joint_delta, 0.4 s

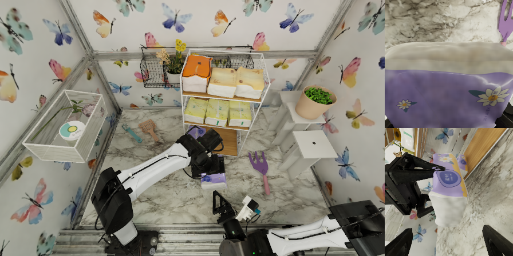R joints 98 78 23 17 78 105, 128 -42 143, 95 30 -12, 1 -38 -92, 89. L joints -50 101 87 -58 15 -52, 229 -21 151, 2 -39 -92, -1 -92 39, 84. Camera -51 62 797, 63 0 -78, -1 -100 0

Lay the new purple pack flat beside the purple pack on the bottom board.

R501502493509519482500 L500500500501500500476
